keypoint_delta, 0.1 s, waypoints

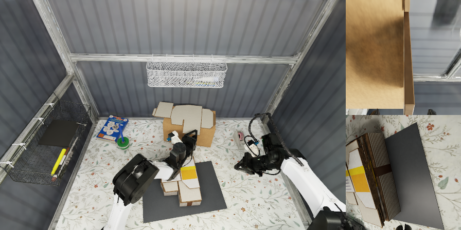R 291 731 372, -55 79 26, 78 60 -17, 0. L 114 728 553, 51 0 86, 0 -100 1, 42. Camera 902, 0 72 69, 100 0 0

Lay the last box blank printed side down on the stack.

R499499500501502499501502500 L499499500501525499501479499
